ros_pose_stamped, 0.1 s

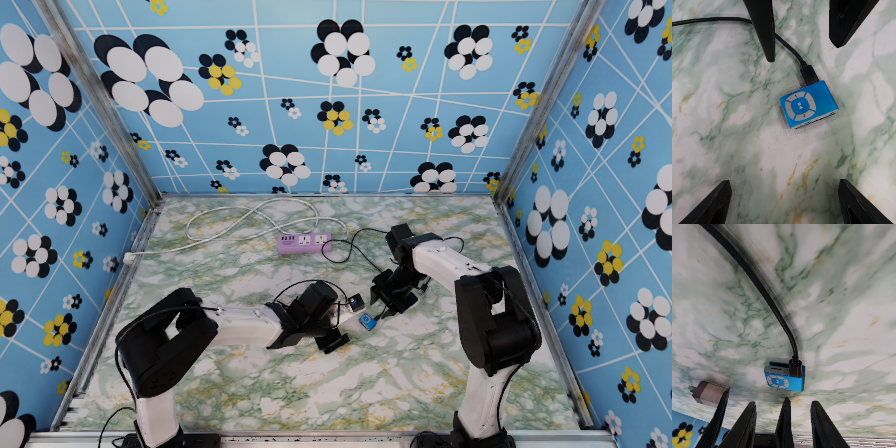R 305 -144 57, -9 37 -92, -75 -64 -18, 37. L 279 -47 24, 36 -51 -78, -90 -41 -15, 76. Camera -123 -45 893, 64 1 -77, 1 -100 -1
right_pose: {position: {x: 0.3053, y: -0.1442, z: 0.0572}, orientation: {x: -0.897, y: 0.396, z: 0.120, w: 0.155}}
right_gripper: {position: 0.0375}
left_pose: {position: {x: 0.2790, y: -0.0472, z: 0.0239}, orientation: {x: 0.780, y: -0.529, z: 0.313, w: 0.118}}
left_gripper: {position: 0.0760}

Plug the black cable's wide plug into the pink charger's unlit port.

right_pose: {position: {x: 0.3294, y: -0.1756, z: 0.0620}, orientation: {x: -0.909, y: 0.393, z: 0.073, w: 0.119}}
left_pose: {position: {x: 0.2887, y: -0.0518, z: 0.0632}, orientation: {x: 0.715, y: -0.610, z: 0.320, w: 0.120}}
